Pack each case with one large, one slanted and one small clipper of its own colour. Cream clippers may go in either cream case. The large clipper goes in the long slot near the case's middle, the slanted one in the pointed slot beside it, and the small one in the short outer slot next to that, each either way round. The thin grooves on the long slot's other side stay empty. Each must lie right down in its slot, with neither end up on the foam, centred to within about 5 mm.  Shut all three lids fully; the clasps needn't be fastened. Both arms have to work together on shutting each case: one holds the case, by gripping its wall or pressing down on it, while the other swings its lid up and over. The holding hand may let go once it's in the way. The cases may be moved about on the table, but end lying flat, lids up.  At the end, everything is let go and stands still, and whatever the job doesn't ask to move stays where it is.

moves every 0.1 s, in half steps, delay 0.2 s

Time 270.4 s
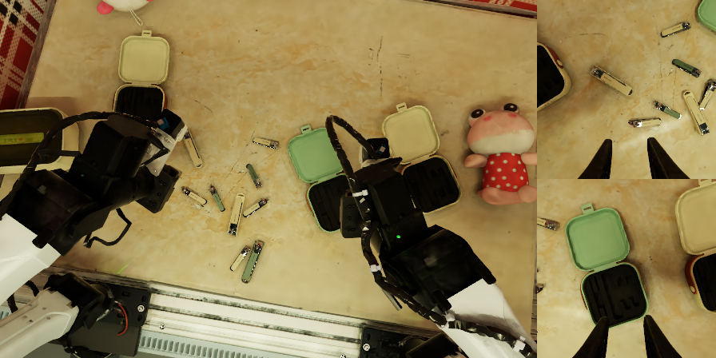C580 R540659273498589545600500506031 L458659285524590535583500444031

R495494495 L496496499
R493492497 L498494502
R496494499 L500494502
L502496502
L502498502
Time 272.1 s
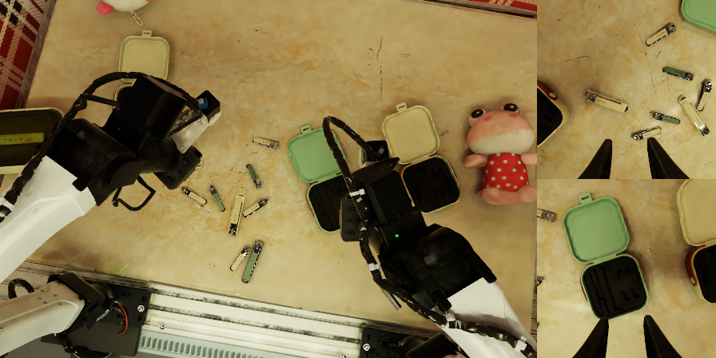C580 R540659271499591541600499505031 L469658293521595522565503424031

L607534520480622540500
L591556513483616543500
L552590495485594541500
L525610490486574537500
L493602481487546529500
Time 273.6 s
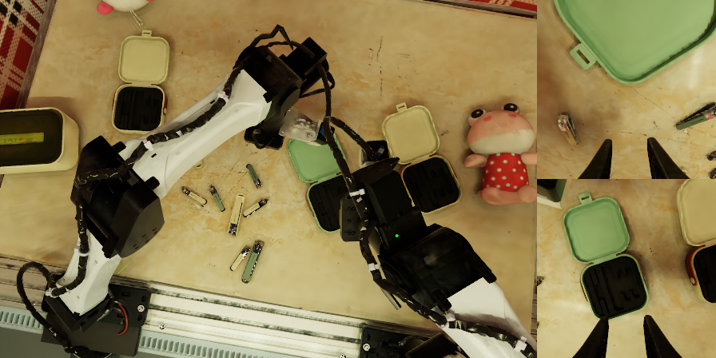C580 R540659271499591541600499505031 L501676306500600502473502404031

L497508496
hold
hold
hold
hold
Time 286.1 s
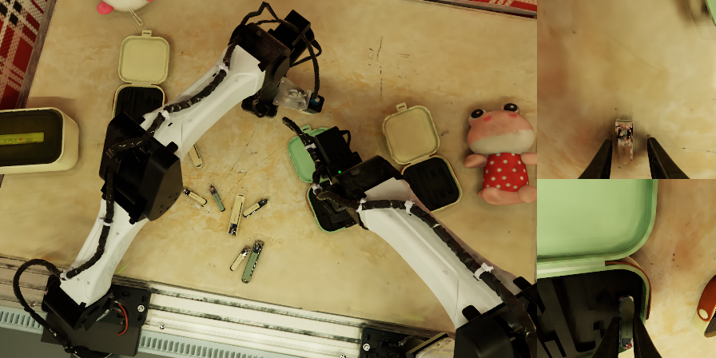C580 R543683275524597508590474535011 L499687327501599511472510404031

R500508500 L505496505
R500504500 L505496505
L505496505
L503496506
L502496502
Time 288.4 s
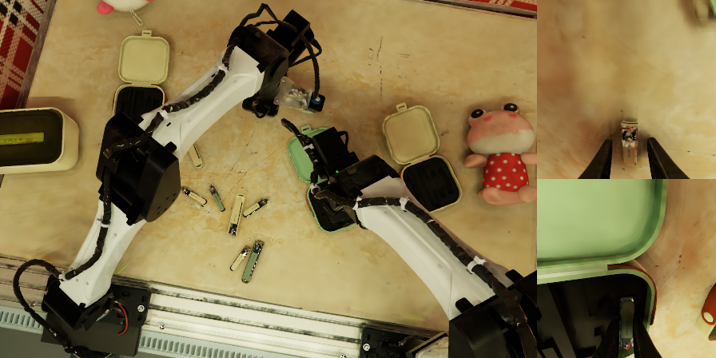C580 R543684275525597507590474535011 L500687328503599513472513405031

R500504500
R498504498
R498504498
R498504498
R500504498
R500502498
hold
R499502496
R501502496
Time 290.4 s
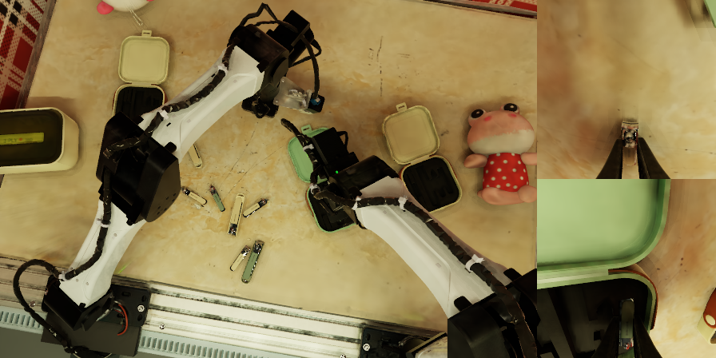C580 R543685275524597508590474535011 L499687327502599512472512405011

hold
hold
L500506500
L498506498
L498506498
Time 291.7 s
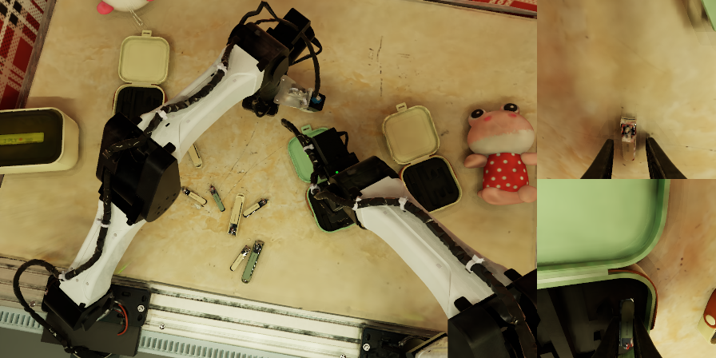C580 R543685275524597508590474535011 L500686328503599513472513405028

L498508498
L498510500
L496512501
L498510502
L498510502
L500506502
L498506502
L498506502
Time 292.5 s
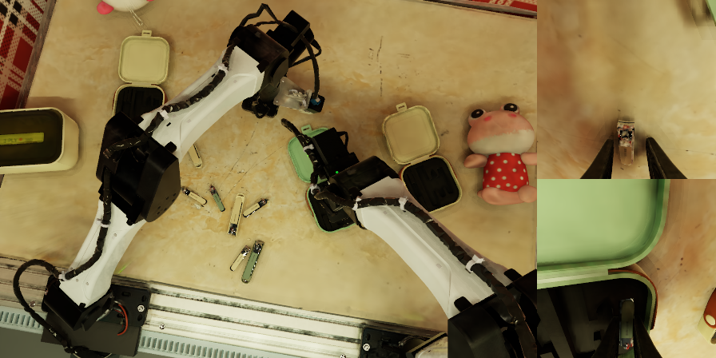C580 R543685275524597508590474535011 L499687327502599512472512405028

L498506502
L500506502
L500506502
L498506502
L498506502
L500506502
L500506502
L500506502
L500506502
L500506502500500500478
L500506502500500500478
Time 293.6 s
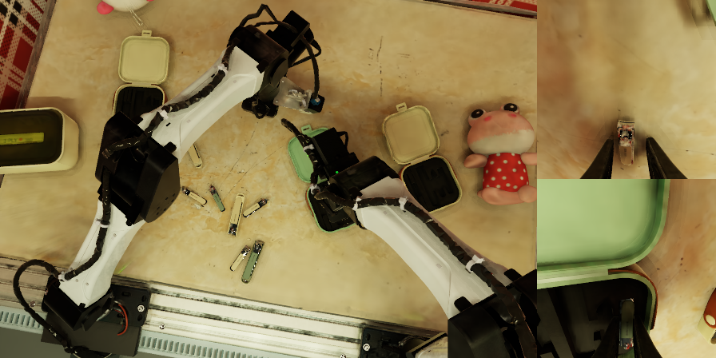C580 R543685275524597508590474535011 L499687327503599512472513405028

L500504498498500500489
L499504494496500501495
L499504494
L499504496
L499504494
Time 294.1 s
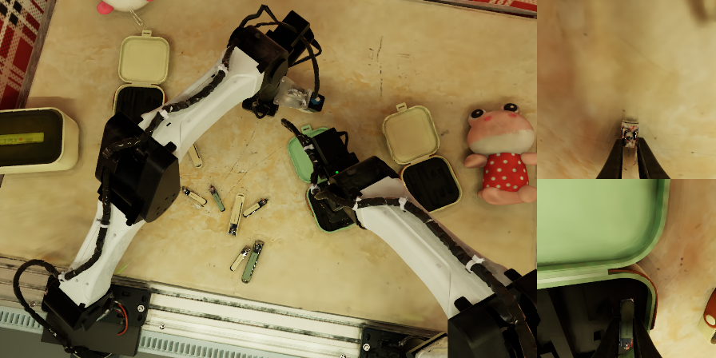C580 R543685275524597508590474535011 L500688328503599514472514405012

L499504494
L499504494
L499504496
L499502496
L499502496
L499502496
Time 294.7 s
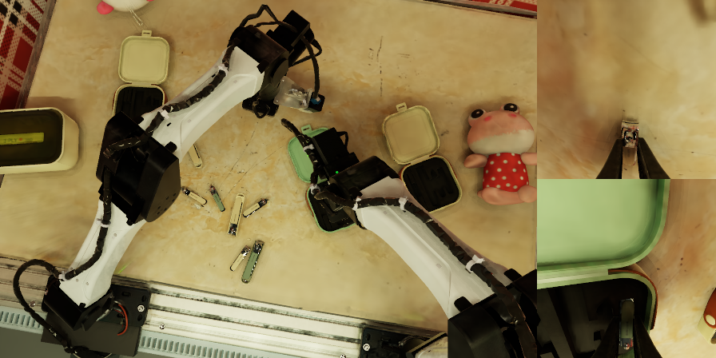C580 R543685275524597508590474535011 L500688328502599514472514405012

L501502496
L501502496
R498500500500502500514 L502492498
R500500500500502500506 L502482498
R498494500 L500448498
R498488502 L500418498
R494474501 L482402499500484498490
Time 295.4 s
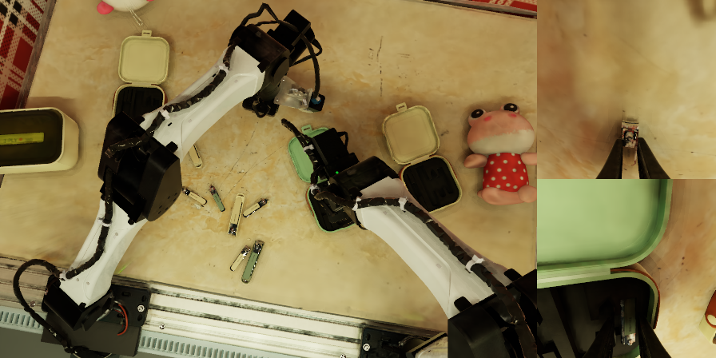C580 R543685275524597508590475534019 L500688328502599513472513405012

R492460499 L465398498498470498490
R486436498500492500500 L423424489490438502490
R476416500505482503500 L388438489484410501490
R452416490503454506500 L356446490481382497490
R433428477499430508500 L346432492485364493490
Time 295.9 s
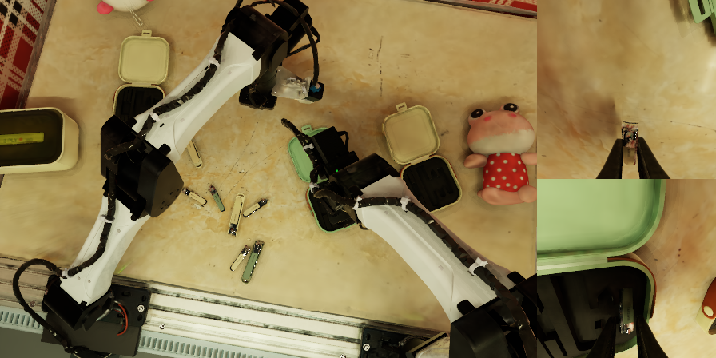C580 R543682274525597506590475535017 L495681326499600506487505401012

R406454459493394509506 L349422497489354486490
R388472448490370510506 L360422502495350481490
R372482441486350511500 L371432504500352476490
R366488438483340509500 L377440505504354475490
R360488439483334507500 L401450513510374476490
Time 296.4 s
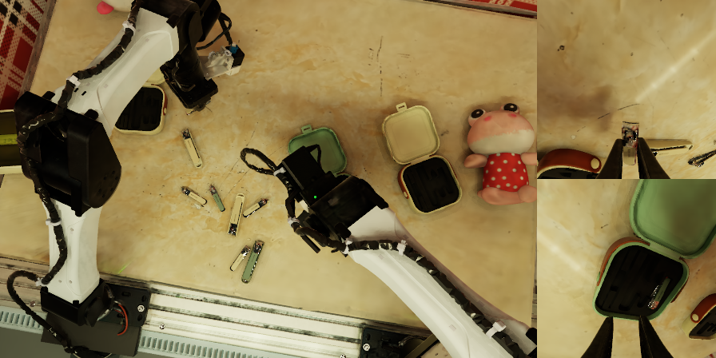C580 R527673266514598513562481576022 L462680322502599484566486426012

R354488444483332507500 L423458521515394479490
R357492445482336501500 L458480527518428485490
R368498441481342495500 L482500527518454489490
R397500445485364493500 L500498526519476493490
R421502451486384492500 L503490528522488496490
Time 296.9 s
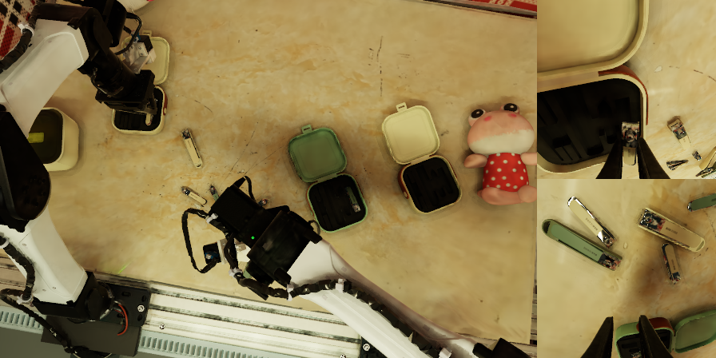C580 R500672255500600508469492595022 L440681320522597487597477489011

R455514465488420492500 L503474530522494498490
R474528476491446493500 L502472524518496499490
R489532486493468495500 L500472522516496501490
R492528491495478497500 L499472520516498501490
R492520491496486499500 L497470521516498501490
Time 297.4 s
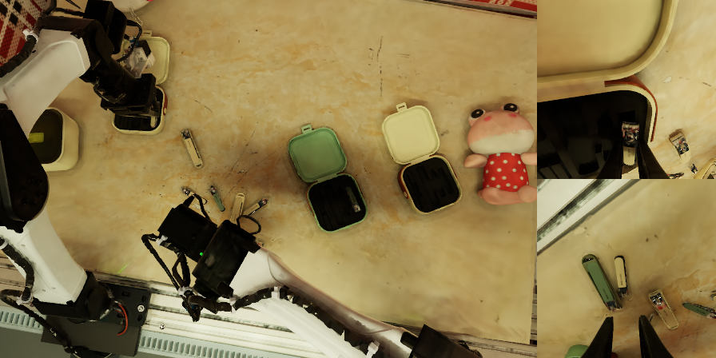C580 R487675248501600502423499564022 L441684320525596489597474495011

R492516491496490499500 L497472521516498501490
R492512491496492499500 L497472519514498502490
R494512491498492498500 L498474513513498502490
R494510491498492498500 L497478507507500503490
R494510491496492499500 L496488501
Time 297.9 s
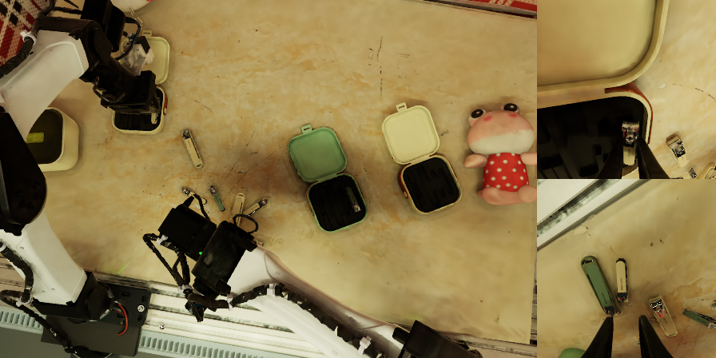C580 R487676248501600501421500561022 L442683322526596493596474495011

R495508493498494498500 L496498499
R497506496 L496502499
hold
R496496501
R496496503
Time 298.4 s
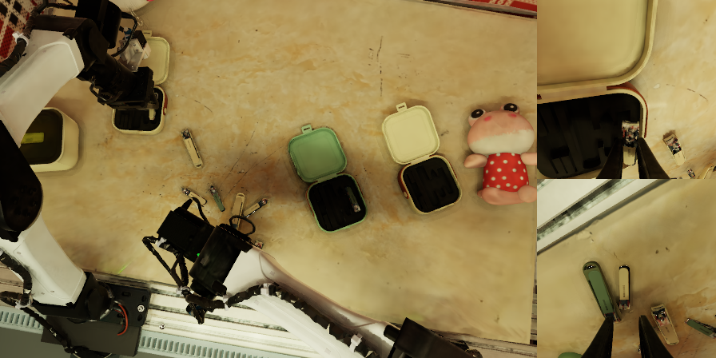C580 R487678247502600500419501558022 L441680323525597497597475494011

R496496503
R496496503
R498496502 L500506498
R498496500 L499506496
R498496500 L500506498
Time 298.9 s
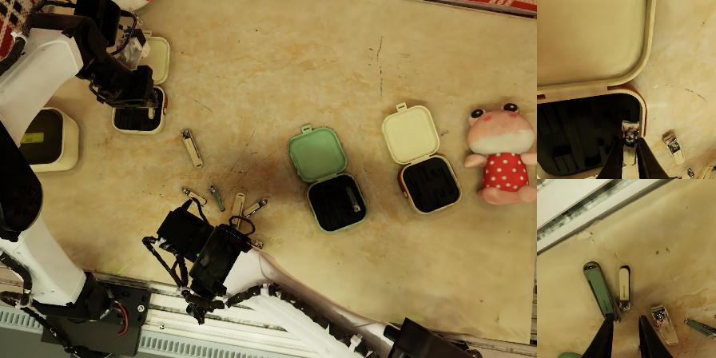C580 R487678247502600500418501558022 L441680324524597497597475494011

L500506498
L502506498
L502506498
L500506498
L500504498
hold
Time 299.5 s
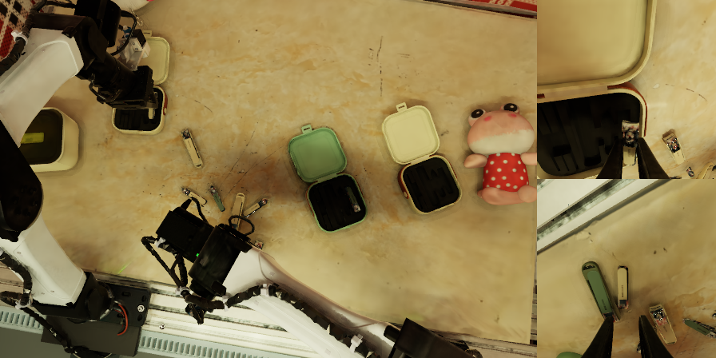C580 R486678247501600500418501558022 L441680324524597497597475494011

hold
R499506496 L501506492
R499514494 L500512486
R496532490 L500514486
R498548488498500500500 L498510490
R502554489 L500502502
R505554493 L501504504
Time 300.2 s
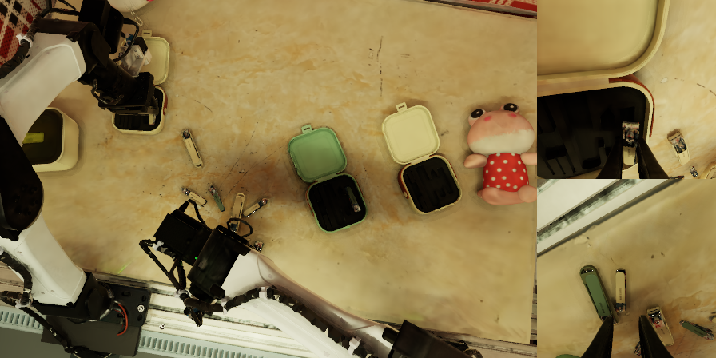C580 R485678246500600501418500557022 L441682321524597494597476495011

R502540498 L500508500
R502530500 L500514498
R504522499 L500514498
R508520497 L500512500
R509520494 L500510500
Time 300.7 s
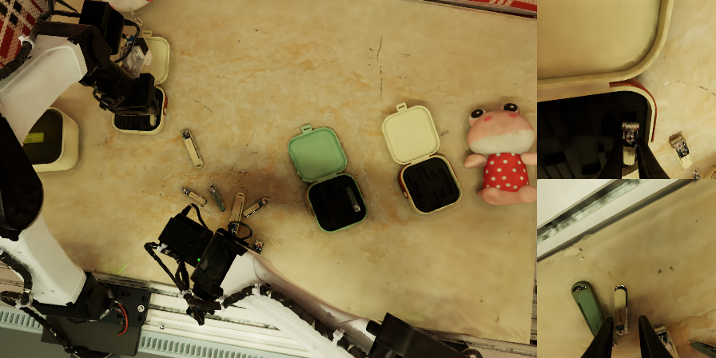C580 R485684246500600501418500557022 L441684321524597495597475495011

R510520496 L502510498
R510518496 L501508496
R509518494 L499508496
R510516496 L499508496
R506510497 L499508496
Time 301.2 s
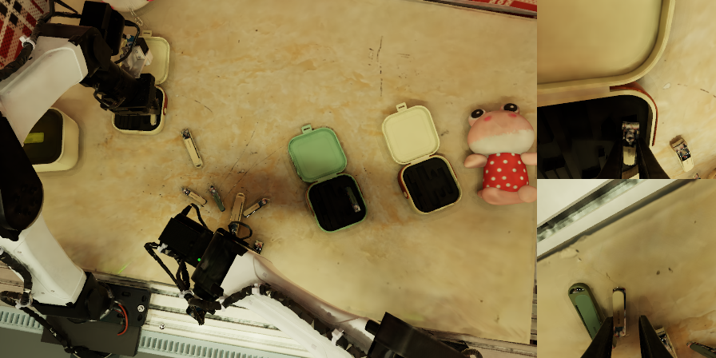C580 R485685245500600501418500557022 L441684322524597496597475494011

R502504500 L499506496
hold
hold
hold
R502500500500500500484 L496502501500502498490
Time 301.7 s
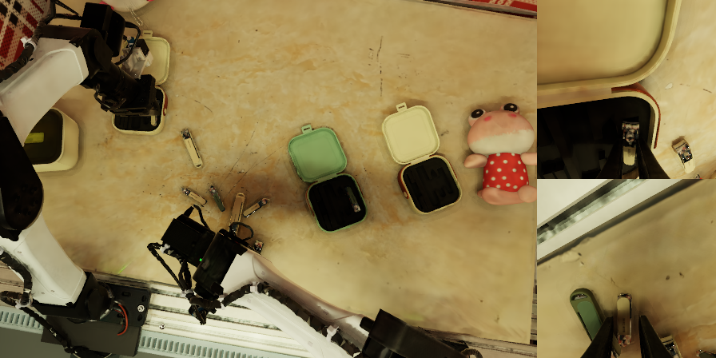C580 R485686245501600500418501557022 L441685322524597496597475494011

R502500502500500500484 L494502501
R500496502500500500492 L494502501
R500494502 L494504501
R500472500 L498506500
R500448502 L502506500500502500490
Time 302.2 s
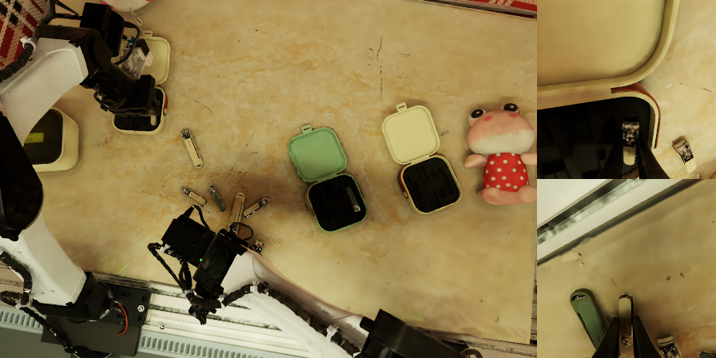C580 R486687245501600500418501557011 L441685322525597496597475493011

R505420503500502500490 L504508499
R505396507502504502490 L506510499
R524404512505514503490 L504510499
R543420517505524505490 L500510500
R573444526507540505490 L500510500
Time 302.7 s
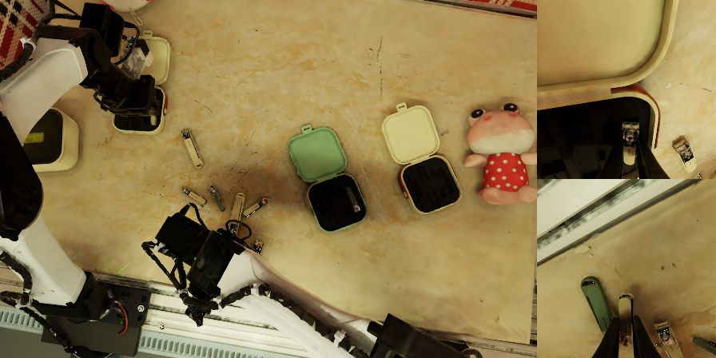C580 R486682245503600498418503558011 L441685322525597496597475493011

R595466534507552505490 L500510500
R617476545509568505490 L500508500
R619474557514578510490 L500510500
R631472567520590511490 L500510500
R638474574524596510490 L500510500
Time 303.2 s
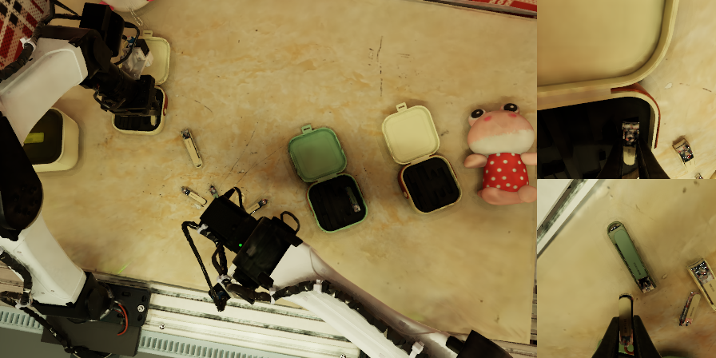C580 R501675248502600498435503576011 L441685322525597496597475493011

R645476577525600506490 L500508500
R647478578525600504490 L500510500
R652480580524600500490 L500508500
R653482577526598498490 L500508500
R655482577525598494490 L500510500
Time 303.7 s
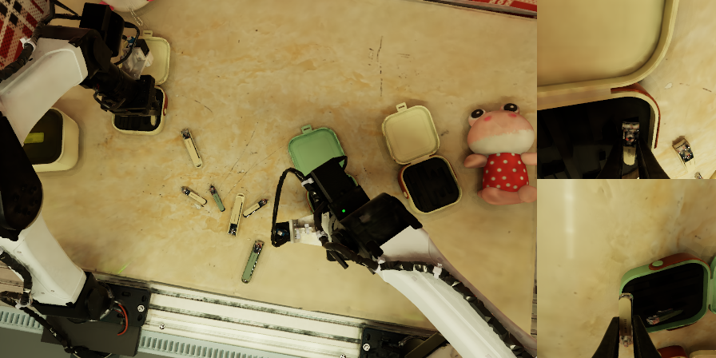C580 R535674260501600505501495600011 L441685322525597496597475493011

R659482574525598490490 L500510500
R655480573522596488490 L500510500
R653482573520592486490 L500510500
R636482572518582485490 L500508500
R626480570518574485490 L500508500
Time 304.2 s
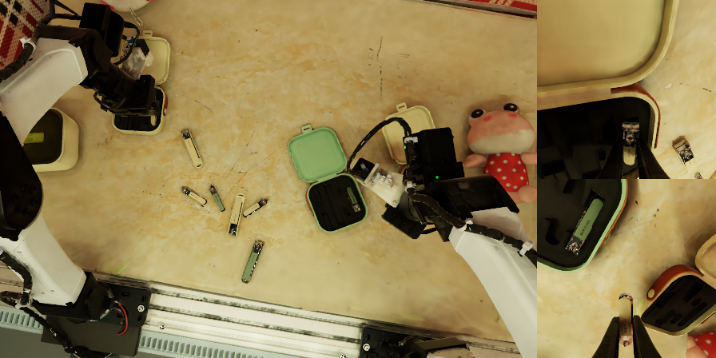C580 R563674271508599509557488581011 L441685322525597496596475493011

R601480558516560485490 L500510500
R585482548514550485490 L500510500
R561500536512536488490 L500510500
R546516531510526488490 L500510500
R531524525509514490490 L500510500
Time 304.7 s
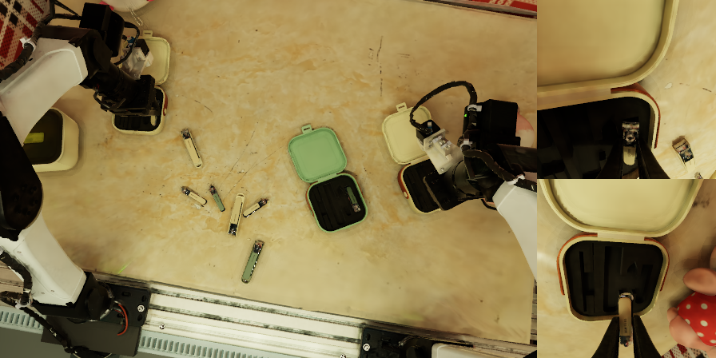C580 R586674280518598506588481544011 L441685322525597496596475493011

R524526520509508490490 L500508500
R521516515509506490490 L500510500
R518504513507504491490 L500510500
R519494515507504491490 L500510500
R518492513507504491490 L500510500
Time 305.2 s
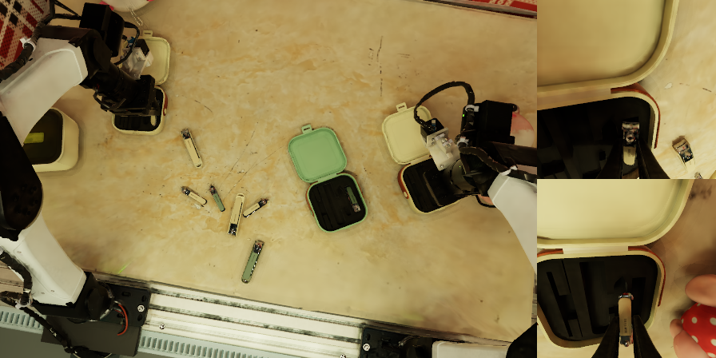C580 R588680282520598506590480537011 L441685322525597496596475493011

R518492513507502491490 L500508500
R518490511507502491490 L500508500
R516492509505502493490 L500510500
R509492507 L500510500
R505494503 L500510500
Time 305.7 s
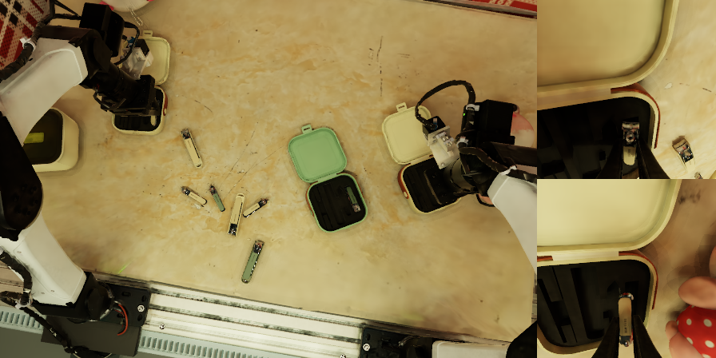C580 R590680283522597507590477536011 L441685322525597496596475493011

R501494504 L500508500
R501496504 L500508500
R498496502 L500510500
R498496502 L500510500
R498496502 L500510500
R498496502 L500508500
R498496502 L500510500
R498496502 L500510500
R500496502 L500510500
R500496502 L500508500
R503498504 L496506503
R505498507502502500490 L490502504498498500490
R505504507 L489502504
R505508507 L490504504
R503514506 L492504503
R503520504 L492506503
